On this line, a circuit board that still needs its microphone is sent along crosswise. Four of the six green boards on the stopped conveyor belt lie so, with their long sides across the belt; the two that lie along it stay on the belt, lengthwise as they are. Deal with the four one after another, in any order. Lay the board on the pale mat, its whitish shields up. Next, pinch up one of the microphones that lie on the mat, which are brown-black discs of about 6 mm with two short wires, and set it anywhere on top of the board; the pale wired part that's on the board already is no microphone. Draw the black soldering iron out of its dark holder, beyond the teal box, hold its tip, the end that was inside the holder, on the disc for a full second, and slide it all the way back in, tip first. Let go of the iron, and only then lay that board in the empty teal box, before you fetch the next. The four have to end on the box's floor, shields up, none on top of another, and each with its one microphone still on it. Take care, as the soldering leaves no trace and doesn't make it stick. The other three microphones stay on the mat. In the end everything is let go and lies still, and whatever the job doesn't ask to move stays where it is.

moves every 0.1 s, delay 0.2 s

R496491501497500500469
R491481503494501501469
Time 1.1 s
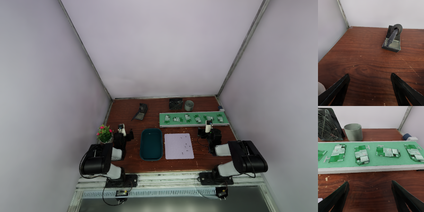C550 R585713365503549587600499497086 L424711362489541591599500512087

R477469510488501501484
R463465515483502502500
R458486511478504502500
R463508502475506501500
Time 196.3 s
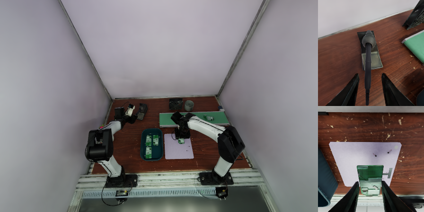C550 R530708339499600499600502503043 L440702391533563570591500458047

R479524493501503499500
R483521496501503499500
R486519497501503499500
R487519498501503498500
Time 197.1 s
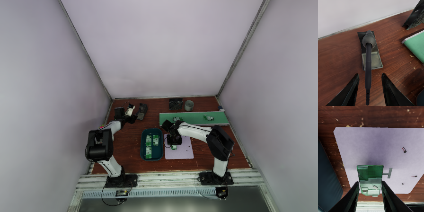C550 R519718333498600499600502503043 L440702392533563570591500458047

R501515501
R501515501
R501514501
R501514501
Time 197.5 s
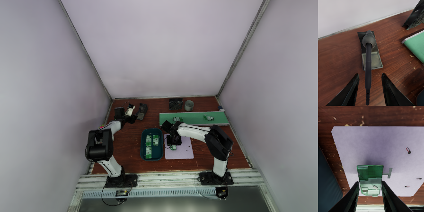C550 R519720334498600499600502502043 L440702392533563570591500458047

R501513501
R501512501
R501511500
R501509500
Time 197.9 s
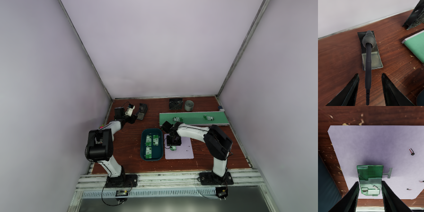C550 R519722334498600499600502502043 L440702391533563570591500458047

R502509500
R502509500
R502509500
R502507500
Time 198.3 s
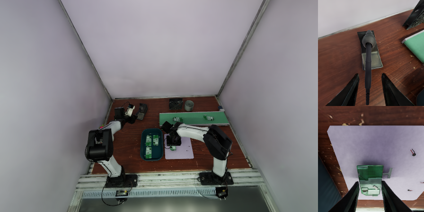C550 R519722334498600499600502502043 L440702391533564570591500458047

R502504500
hold
hold
hold
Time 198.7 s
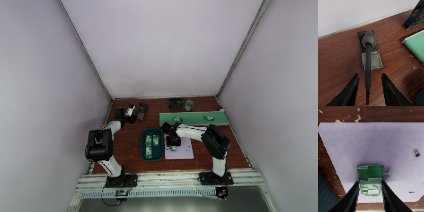C550 R519724334500600499600500501043 L440702391533564570591500458047

hold
hold
hold
R500500500499500500514
R500500500500499501507
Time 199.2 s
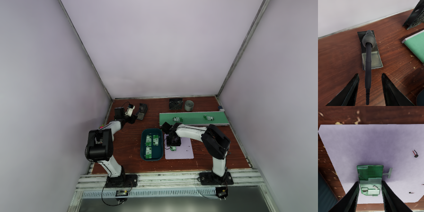C550 R519724334500600500600500501043 L440702391532564570591500458047

hold
hold
hold
R499498501
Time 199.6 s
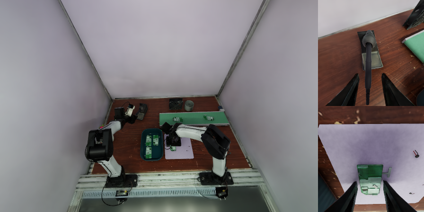C550 R519725334500600500600500501051 L440702391532564570591500458047

hold
R501488502
R502479503500498500500
R510475512501491501500
R517473521502484502500
R525477528503479503500
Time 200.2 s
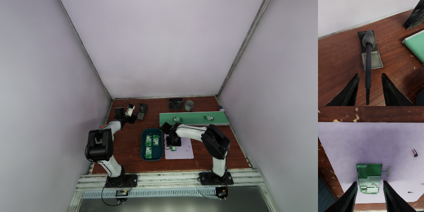C550 R520723334501600499600499504051 L440702391532564570591500458047

R526482529504476502500
R516486520503480502500
R513491516503480502500
R511493515503482502500
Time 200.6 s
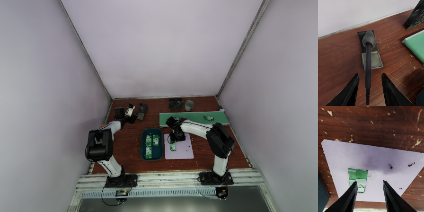C550 R529720343500600500598500519051 L440702391532564570591500458047

R511494516504483502500
R511495514504486502500
R509496512503488502500
R506496510503490502500
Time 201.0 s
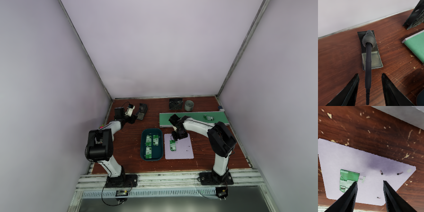C550 R533720346500600501594500534051 L440702391532564570591500458047

R504496510503491502500
R504498509503492502500
R505499508503493502500
R505500508503493502500
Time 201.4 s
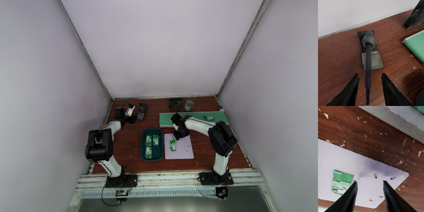C550 R535721348499600502591500542051 L440702391532564570591500458047

R503498507502495502500
R500496506502496502500
R499496504502498501500
R498496503
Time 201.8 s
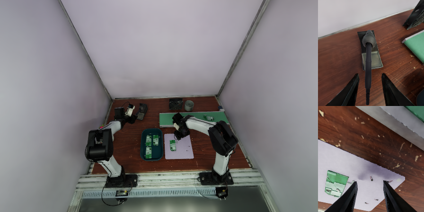C550 R536722350499600502588500547051 L440702391532564570591500458047

R498496503
R499496503
R499496503
R499496503
R499496502
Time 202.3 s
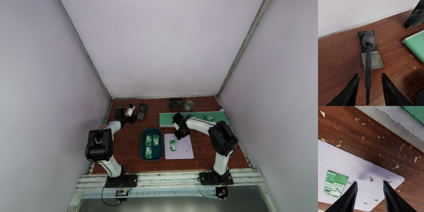C550 R536722350498600503588500547051 L440702391532564570591500458047

R499496502
R499496502
R499497502
R499498501
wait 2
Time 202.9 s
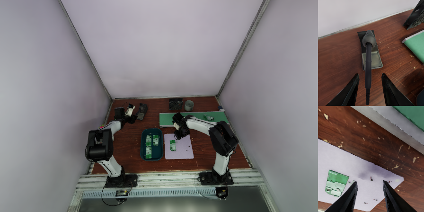C550 R536721350498600504588500548051 L440702391532564570591500458047

hold
R500502501499500500465
R501505500498500499465
R502507500498500499482
R503510499497500498500
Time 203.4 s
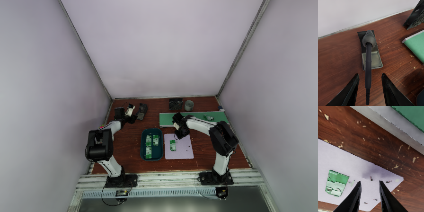C550 R536721350498600504588500548017 L440702391532564570591500458047

R503514498496500498500
R503514497496500498500
R503516497495500497500
R503515497495500497500
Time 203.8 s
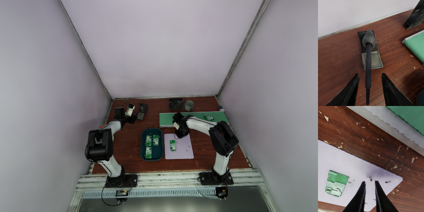C550 R536721351498600504588500547017 L440702391532564570591500458047

R503514497496500497500
R503512497496500498500
R502511497496500498500
R503511497496500498500
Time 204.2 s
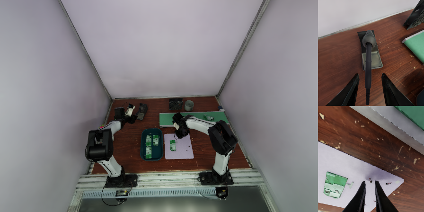C550 R536722351498600503588500547017 L440702391532564570591500458047

R502511497496499498500
R502509496497499498500
R501505497
R500502498
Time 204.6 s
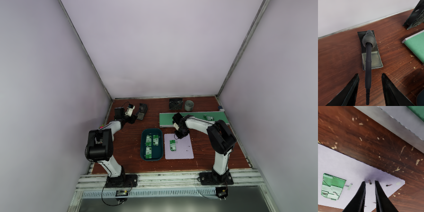C550 R537725350500600501588500548017 L440702391532564570591500458047

R500501499
hold
R500501499500500500483
R500501499500500500483
R500501499500500500495
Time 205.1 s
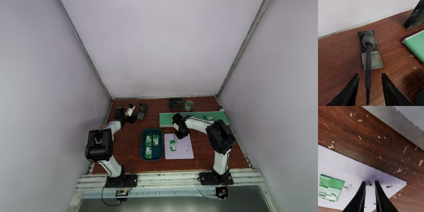C550 R537725350500600500588500548005 L440702391532564570591500458047

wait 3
R500493498500501500497
R498486497500502500497
R487478489501504501497
R475469484502506503497
